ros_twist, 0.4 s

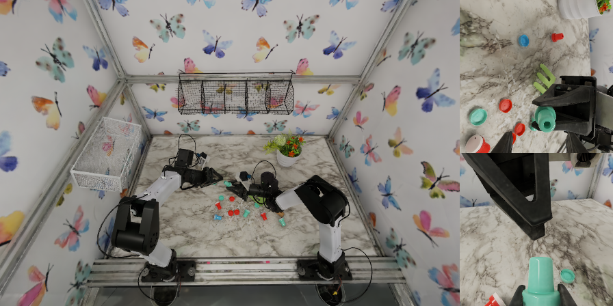R 321 63 109, 25 96 -13, 97 -26 0, 25. L 329 122 150, 22 -78 -59, -14 -62 77, 47. Camera -128 75 887, 64 -1 -77, -1 -100 1

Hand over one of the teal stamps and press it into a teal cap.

right_twist: {linear: {x: 0.000, y: 0.000, z: 0.000}, angular: {x: 0.00, y: 0.00, z: 0.00}}
right_gripper: {position: 0.014}
left_twist: {linear: {x: 0.012, y: -0.035, z: 0.006}, angular: {x: -0.01, y: -0.07, z: 0.05}}
left_gripper: {position: 0.046}
